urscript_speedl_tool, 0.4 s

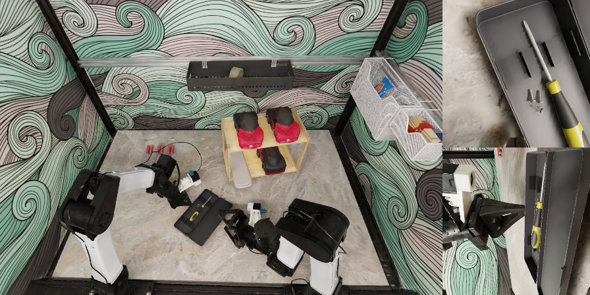R -16 784 348, -78 24 58, 19 97 -14, 94. L -160 835 448, 49 87 2, 49 -26 -83, 0. Camera 859, -3 75 66, 100 4 0

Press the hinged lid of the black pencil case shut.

speedl(in_tool([0.000, 0.002, 0.000, -0.01, -0.02, -0.01]), a=5) # right
rq_move(0) # right
speedl(in_tool([0.001, 0.000, -0.001, 0.00, 0.00, 0.00]), a=5) # left
rq_move(255) # left
